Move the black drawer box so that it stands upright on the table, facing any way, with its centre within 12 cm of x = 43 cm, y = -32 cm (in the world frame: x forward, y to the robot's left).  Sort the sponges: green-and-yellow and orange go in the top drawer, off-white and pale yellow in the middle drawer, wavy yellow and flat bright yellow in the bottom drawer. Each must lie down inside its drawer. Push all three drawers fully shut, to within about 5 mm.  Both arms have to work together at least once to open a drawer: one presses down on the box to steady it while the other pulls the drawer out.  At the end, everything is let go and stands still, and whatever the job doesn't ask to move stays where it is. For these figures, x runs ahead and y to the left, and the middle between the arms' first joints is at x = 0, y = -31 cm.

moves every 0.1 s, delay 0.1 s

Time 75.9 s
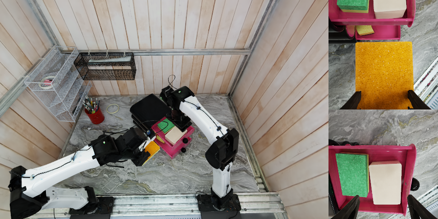C550 R516672363508599513567505426076 L476675327538586535569500427056

hold
hold
R503507504495496502500
R507512507490493502500
R506523506490493502500
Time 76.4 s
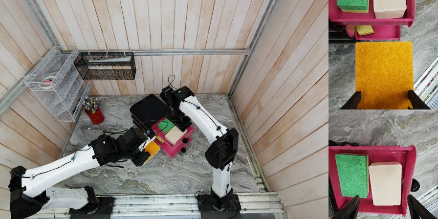C550 R518674364508599511568502427076 L476675327538586535569500427056

R502530501493494502500
R497530496496495503500
R494527498499496504500
R492511502503497506500
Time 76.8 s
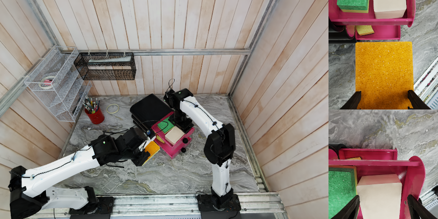C550 R520685364510599502569494428076 L476675327538586535569500427056

R494501501503497505500
R496494498503497505489
R498492496503498505489
R499492495502498504494
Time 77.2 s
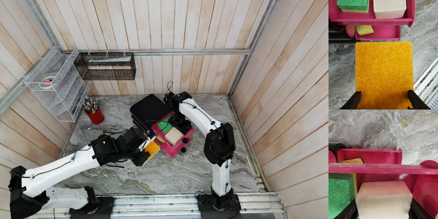C550 R520688365509600503570496429066 L476675327538586535569500427056

R498491496502498504500
R497497497502498504500
R497503497502498504500
R498502497502498504500
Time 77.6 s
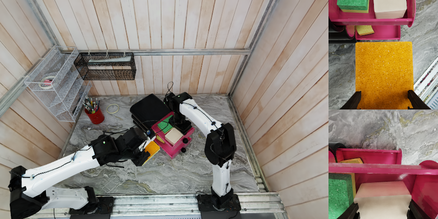C550 R520689365509600503570496429066 L476675327538586535569500427056

R497497498502498504500
R497494498502498504500
R497494497501498504500
R498494497501498504488
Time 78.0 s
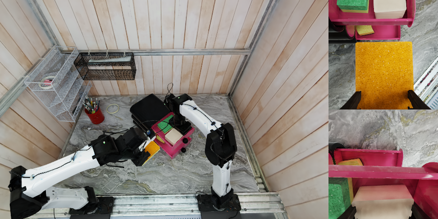C550 R520690365509600504570496429065 L476675327538586535569500427056

R498494497501498504488
R498494497501498503494
R498494498
R498497500
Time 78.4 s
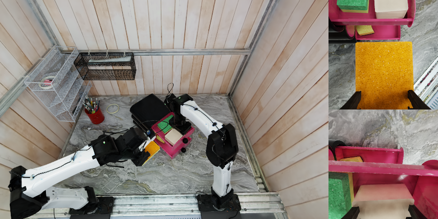C550 R519689364506600505571499430058 L476675327538586535569500427056

hold
R500500500500500500506
hold
R500485501
R501470501
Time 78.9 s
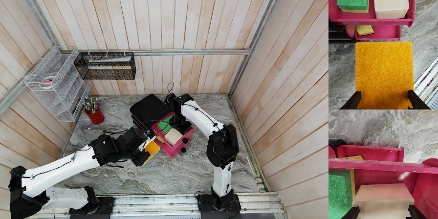C550 R519688364506600505572499430058 L476675327538586535569500427056

R501462501
R511468506500501499500 L511499510
R522480509498501498500 L523497520
R528487513497501497500 L530495525
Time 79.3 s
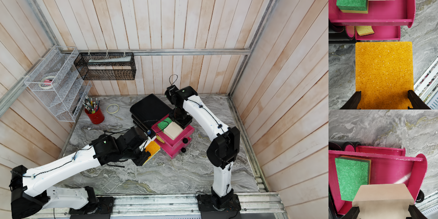C550 R520674367502599512571507430058 L479675329537586535569500427056

R532496521497501497500 L530494527
R532504525497499497500 L528492526
R534510527497499497500 L528492526
R525510521497498498500 L522494520
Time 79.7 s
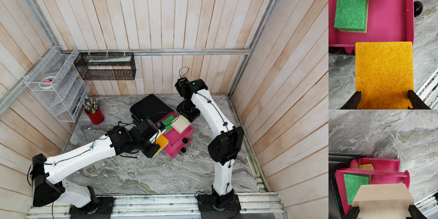C550 R531671375503599513569507428058 L489673338537586535569500428056

R524509523498498498500 L521496519
R525507525499498499500 L522496521500502500500
R529507530500498499500 L526495525
R525509524 L518498519
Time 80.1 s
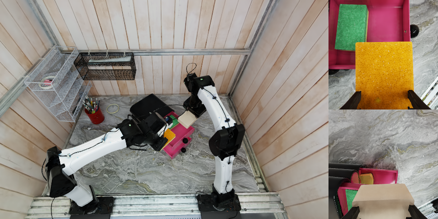C550 R540670382503599515569509428058 L498671345539585536568500427056

R526510524500499499500 L514501515
R526510525500498499500 L513501513498501502500
R529510531502499499500 L517500517
R523510527 L512502513498501502500
